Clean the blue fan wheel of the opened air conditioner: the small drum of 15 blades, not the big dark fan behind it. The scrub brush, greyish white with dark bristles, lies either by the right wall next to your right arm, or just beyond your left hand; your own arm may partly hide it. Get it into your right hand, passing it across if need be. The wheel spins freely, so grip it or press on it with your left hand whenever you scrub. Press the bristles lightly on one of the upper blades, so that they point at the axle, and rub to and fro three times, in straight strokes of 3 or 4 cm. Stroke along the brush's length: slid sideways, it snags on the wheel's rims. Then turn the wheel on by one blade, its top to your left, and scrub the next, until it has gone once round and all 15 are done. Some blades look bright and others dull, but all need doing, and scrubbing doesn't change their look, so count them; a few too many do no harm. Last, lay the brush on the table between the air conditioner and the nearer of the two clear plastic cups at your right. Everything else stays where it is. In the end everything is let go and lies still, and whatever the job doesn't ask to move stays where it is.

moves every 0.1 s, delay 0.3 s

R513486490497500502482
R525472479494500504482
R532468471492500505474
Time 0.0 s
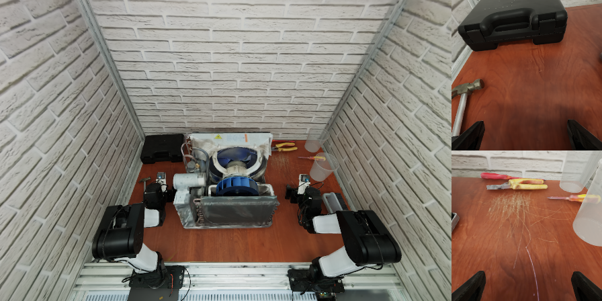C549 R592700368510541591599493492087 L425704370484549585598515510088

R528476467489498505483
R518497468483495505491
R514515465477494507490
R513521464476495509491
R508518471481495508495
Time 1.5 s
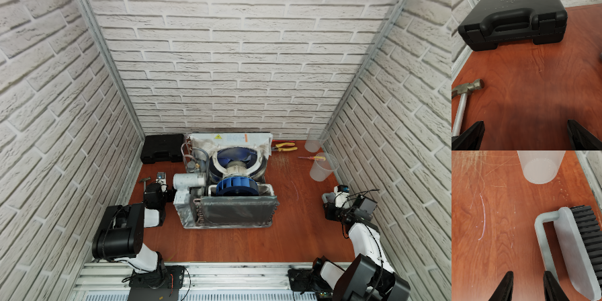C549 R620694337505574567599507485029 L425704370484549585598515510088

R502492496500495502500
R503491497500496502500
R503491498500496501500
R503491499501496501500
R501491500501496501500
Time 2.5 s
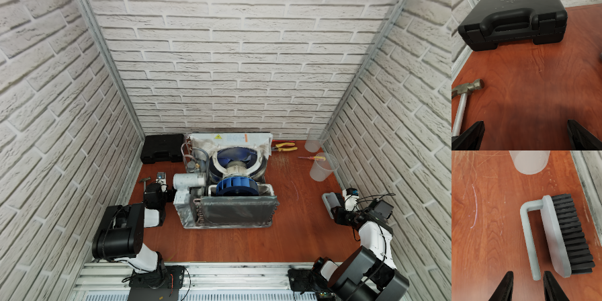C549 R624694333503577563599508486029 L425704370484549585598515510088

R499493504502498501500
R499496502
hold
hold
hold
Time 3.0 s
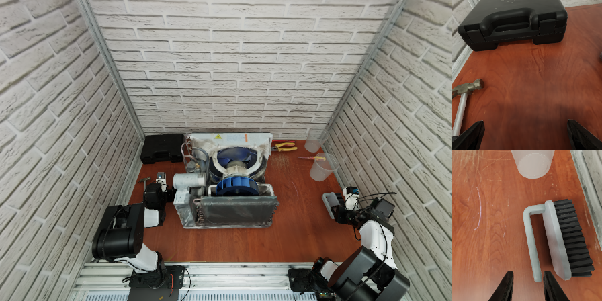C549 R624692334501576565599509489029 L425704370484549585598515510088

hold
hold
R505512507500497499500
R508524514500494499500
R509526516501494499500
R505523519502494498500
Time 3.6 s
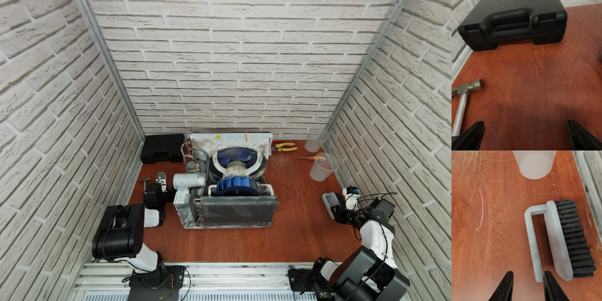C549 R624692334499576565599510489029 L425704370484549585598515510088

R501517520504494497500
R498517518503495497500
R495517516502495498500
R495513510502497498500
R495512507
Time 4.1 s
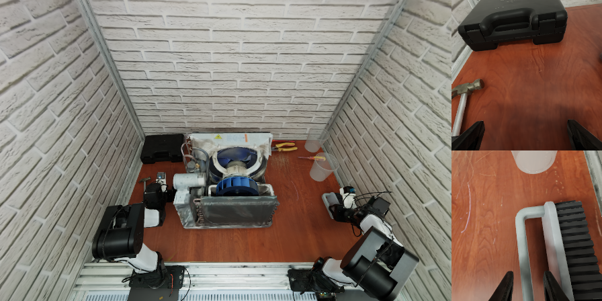C549 R627701339496577564599511494029 L425704370484549585598515510088

R494513505500499500500
R494514505
R493515505499499501500
R494514505
R494514505
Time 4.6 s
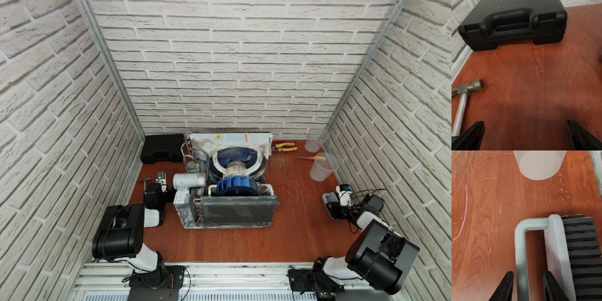C549 R627704344494576565600509499029 L425704370484549585598515510088

R495513503
R495511500
R495509498
R495508497
R494509496
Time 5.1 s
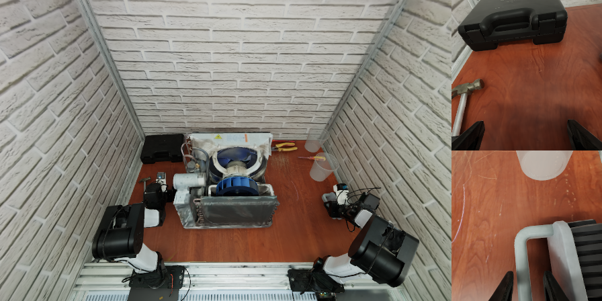C549 R627706346493575566600509500029 L425704370484549585598515510088

R494509496
R496508497
R499504498
R501502499
hold
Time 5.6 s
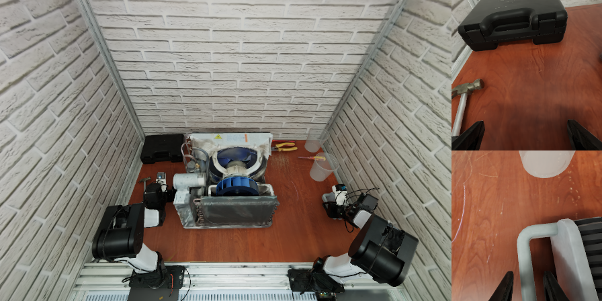C549 R625708346493575565600510500029 L425704370484549585598515510088

hold
hold
hold
hold
R500500500500499500470
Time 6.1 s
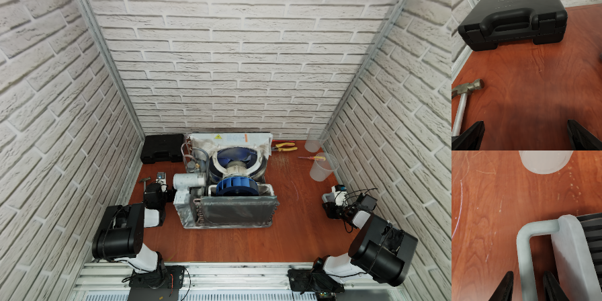C549 R625708345494576565600509499029 L425704370484549585598515510088

R500500500500499500470
R500500500500499500488
R500500500500499500491
R500500500500499500491
R500500500500499500491
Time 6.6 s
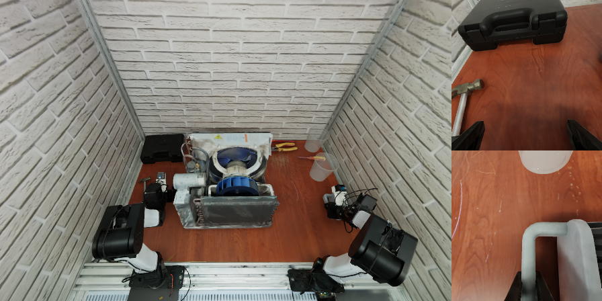C549 R625708345494576565600509499009 L425704370484549585598515510088

R496479503501501506491
R491458506502502512491
R486454509504504519491
R482455513508506522491
R478465513509507525492
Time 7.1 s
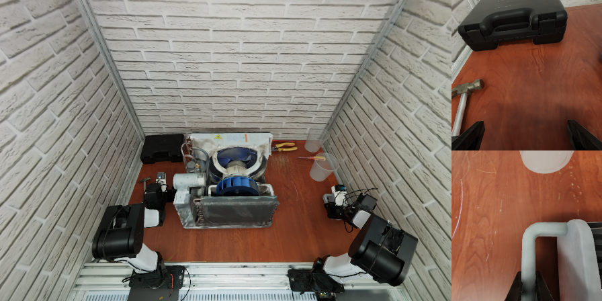C549 R625707345491577563599513498009 L425704370484549585598515510088

R475472513508506527492
R476469516509506527492
R477466519511505526492
R479464520511506526492
R481462521511506526492
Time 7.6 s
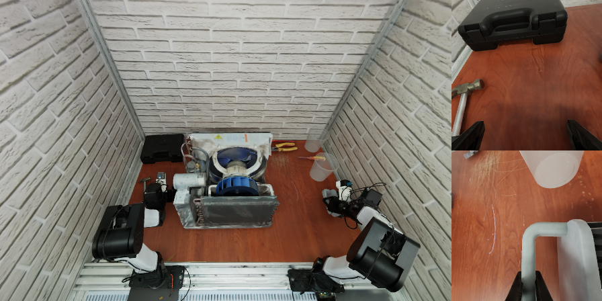C549 R618698348477570568592539491008 L425704370484549585598515510088

R484463522509507525492
R487464522508508525492
R489470524508509525492
R491475526508510525492
R489483526509510525492
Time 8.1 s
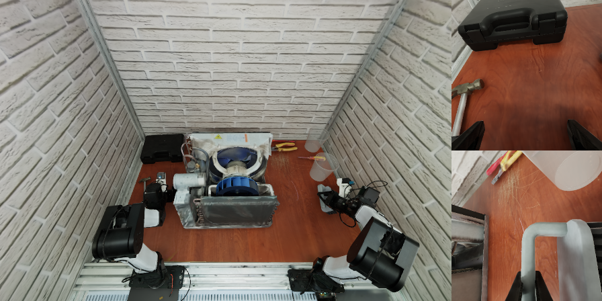C549 R612692353465558574573566484008 L425704370484549585598515510088

R487491525509509526492
R484492522511508526492
R483487521514507525492
R481479517516505523492
R481472514517504521492
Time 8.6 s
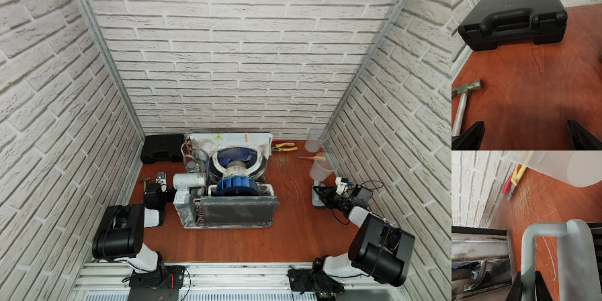C549 R607693360460544580547585477008 L425704370484549585598515510088

R485470510515502516492
R492477508513501509492
R498482507511500503492
R499488506510499500492
R498492504508499499492
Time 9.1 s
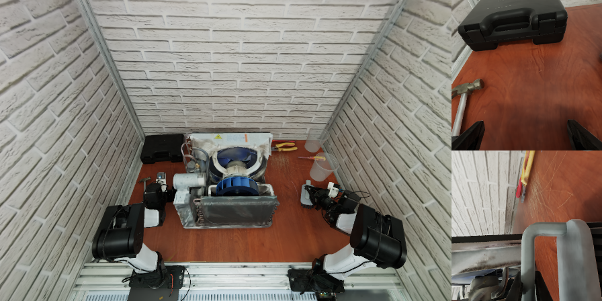C549 R600693362457527586521596481008 L425704370484549585598515510088

R498492503507499499492
R498492502507499498492
R498494502507498498492
R498496502506498498492
R498496502505499498492
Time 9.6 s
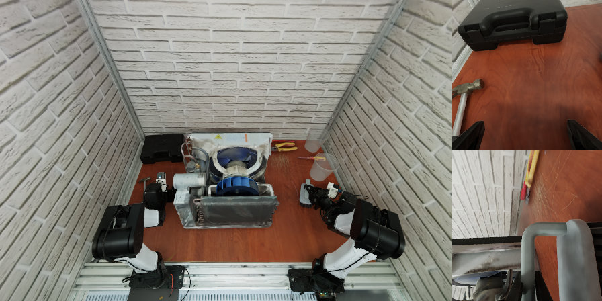C549 R600694363457523587519597484008 L425704370484549585598515510088

R499495501504499499492
R499495501503500499492
R499495501
R499495501
R499495501
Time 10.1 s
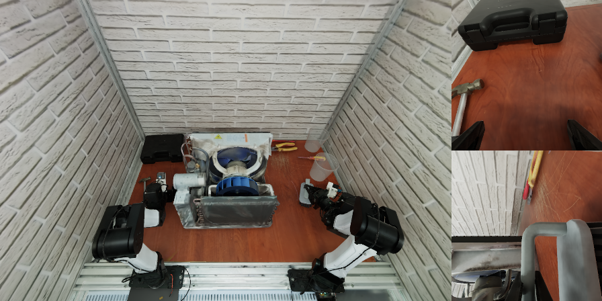C549 R600695364456521587521597487008 L425704370484549585598515510088

R499495501
R500495501
R501496501
R501497501
R501498501
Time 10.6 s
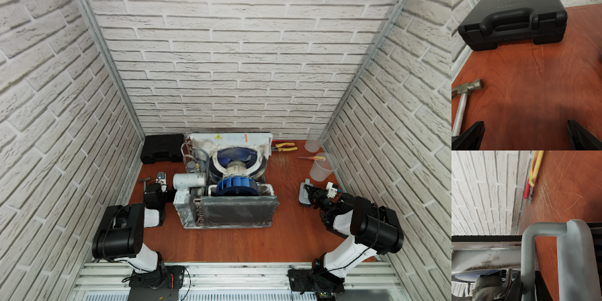C549 R600694364456520587520597488008 L425704370484549585598515510088

hold
hold
hold
R500502500
R500505500
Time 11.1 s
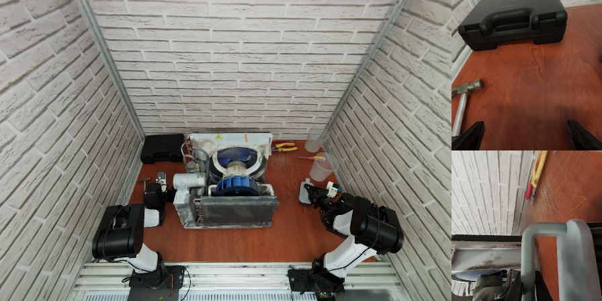C549 R600693364456519588521597489008 L425704370484549585598515510088

R500505500500500500531
R500504500500500500531
R500502500500500500523
hold
R500503499
R500503499
R500503499
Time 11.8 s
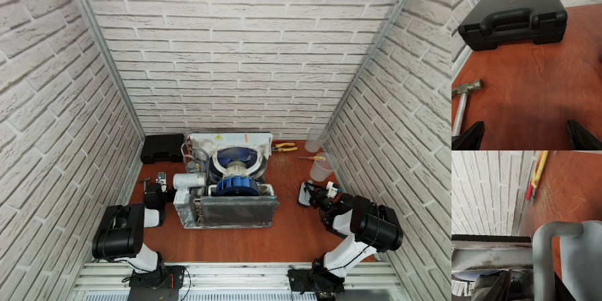C549 R600694364456519588522597490038 L425704370484549585598515510088

R500503499
R500502499
R500502499
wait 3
R506499486499500501505
R513497473499500501505
R518494462
R513490472502498498500
R505479473503496493500
R500471471502496488500
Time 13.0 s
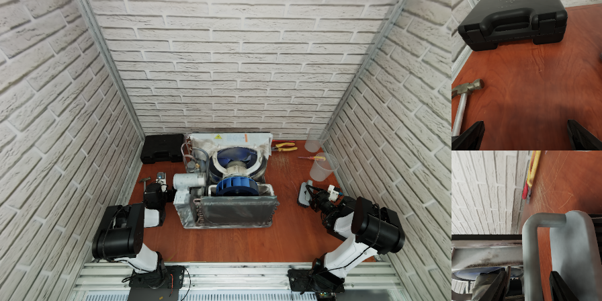C549 R604695358459520589519597486042 L425704370484549585598515510088

R493467473502497482500
R488472478501498479500
R484490486497500480500
R487499492494504480500
R494502496493508478500
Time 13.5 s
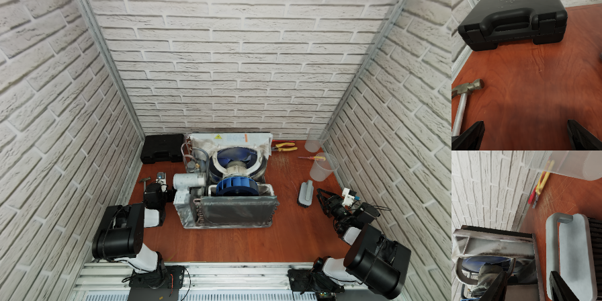C549 R606681348462520590537593495042 L425704370484549585598515510088

R500503497493511476500
R505505499493512475500
R509506500493513475500
R512507501493513474500
R515506502494513473500
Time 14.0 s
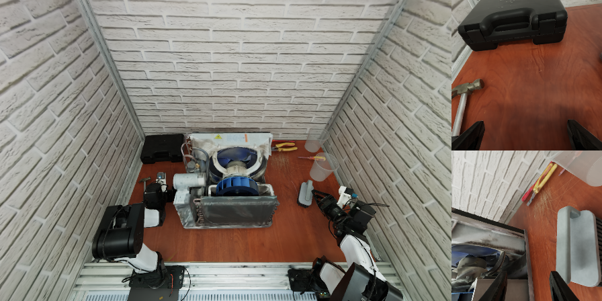C549 R600680346473533590559580489042 L425704370484549585598515510088

R515506503494513472500
R515506504494512472500
R514504503495511471500
R514502502496511471500
R512500500497511471505
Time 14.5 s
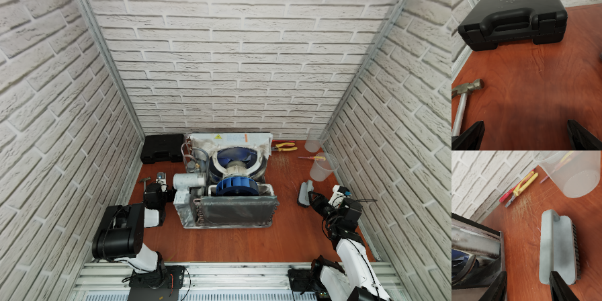C549 R599685347493546588578558476042 L425704370484549585598515510088

R510499499497510471505
R509496498499511470500
R509492497501511471500
R511491498502510478500
R511485498505512478500
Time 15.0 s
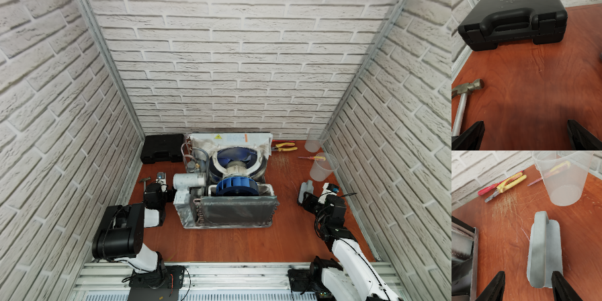C549 R598688348512551585591528470047 L425704370484549585598515510088

R507480498507512477500
R504482498507509482500
R510484498506509488500
R514486499505509493500
R511489499504507496500
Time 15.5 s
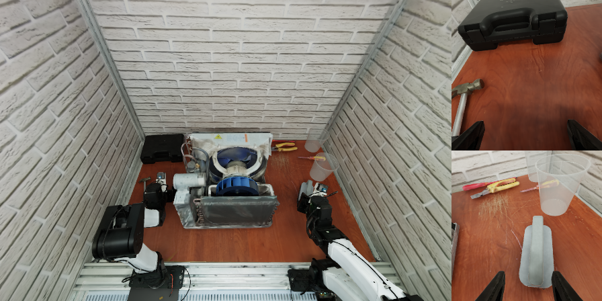C549 R595687347528544585594504467047 L425704370484549585598515510088

R508491500503505497500
R506491500503504498500
R504492501503502499500
R502493501
R501494501
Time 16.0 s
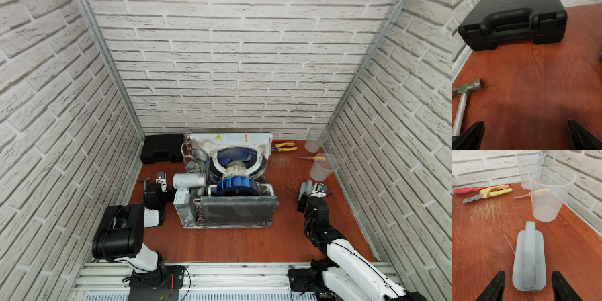C549 R598685347536541584592499461047 L425704370484549585598515510088

R500496501
R500498501
hold
hold
R504506510500501500500
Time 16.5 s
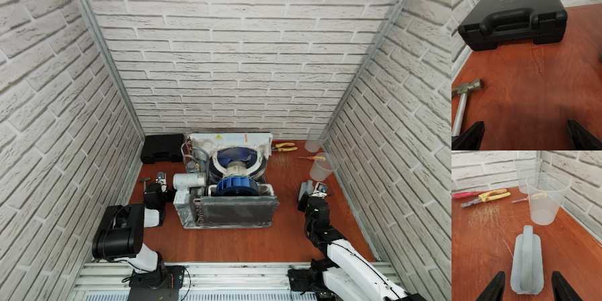C549 R599683347537539584592500460047 L425704370484549585598515510088

R507513519
R510518527500502500500
R508517528
R504505524505499502500
R501497523508498502500
R500497520508497502500
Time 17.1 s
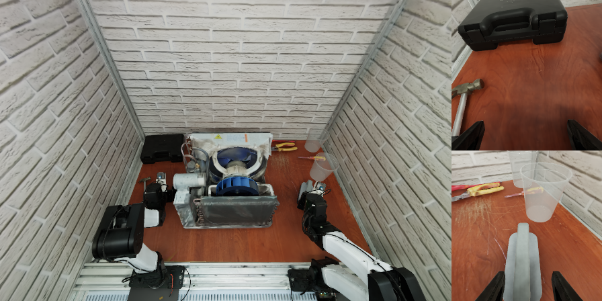C549 R602692351542544580590495456047 L425704370484550585598515510088

R499501517506497502500
R500501515505497502500
R499501512504497502500
R498501510503498501500
R498502509502498501500
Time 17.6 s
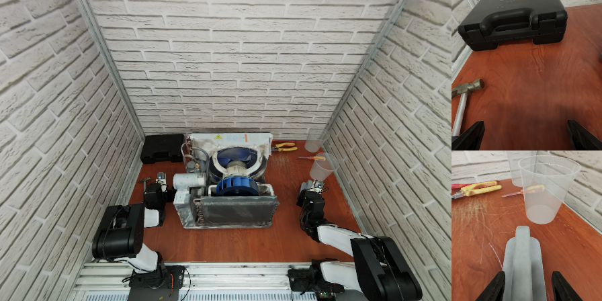C549 R604695357541540582590498456047 L425704370484550585598515510088

R499504508
R499505509
R499504508
R498501507
R498498506502498501500
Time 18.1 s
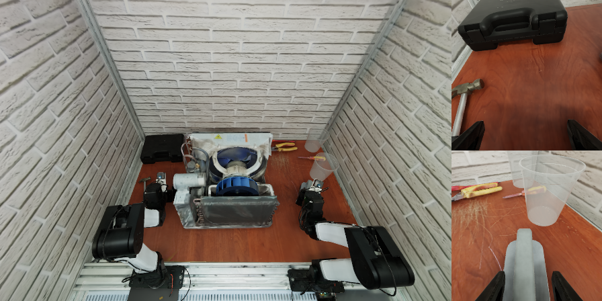C549 R605697358541539582590498456047 L425704370484550585598515510088

R498498505
R498499505
R498500504
R498501503
R499500502
